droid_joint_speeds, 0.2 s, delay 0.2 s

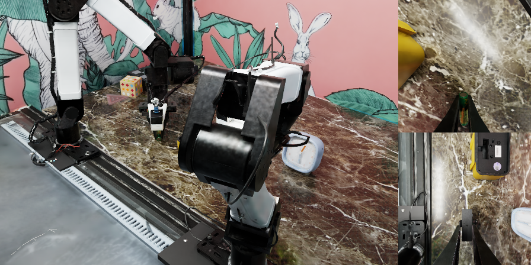R joints 18 55 41 -63 -22 -72, 146 -191 108, 8 41 -91, 100 1 10, 19. L joints -26 96 50 -49 14 105, 195 156 15, -19 -18 -97, -73 68 2, 13. Camera -406 -567 579, 62 59 -51, 69 -73 0

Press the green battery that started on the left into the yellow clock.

[0.00, 0.00, 0.00, 0.00, 0.00, 0.00, 0.82, 0.00, 0.01, 0.03, -0.02, 0.00, 0.00, 0.94]
